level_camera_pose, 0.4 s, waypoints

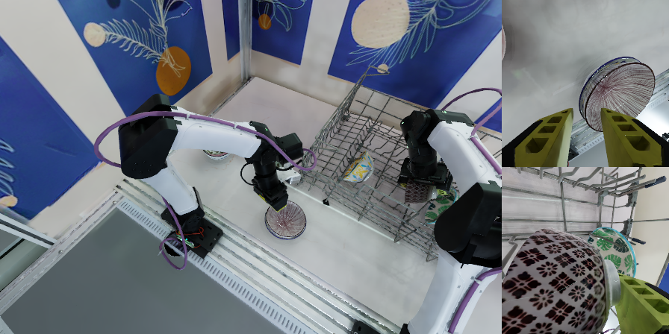R 502 582 335, 49 85 -18, 68 -50 -53, 60. L 66 634 312, 20 95 -25, 57 -32 -76, 34. Camera 708, 0 82 58, 100 0 0
R625646334549585482568450447060 L517658328520595475557468424034

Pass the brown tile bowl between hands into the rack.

R625649334536592484574462445042 L517658328520595475557468424033
